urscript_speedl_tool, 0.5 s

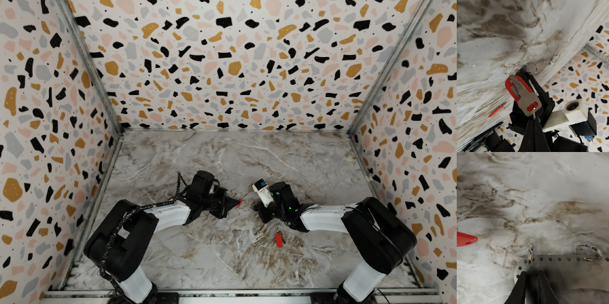R 137 858 445, -45 73 51, 80 9 59, 14. L 48 791 426, 79 54 30, 17 -66 73, 2. Camera 875, 2 77 64, 100 -2 0

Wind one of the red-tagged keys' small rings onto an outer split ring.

speedl(in_tool([0.001, 0.001, 0.001, 0.00, -0.01, 0.01]), a=5) # right
rq_move(219) # right
speedl(in_tool([0.000, 0.000, 0.000, 0.00, 0.00, 0.00]), a=5) # left
rq_move(255) # left
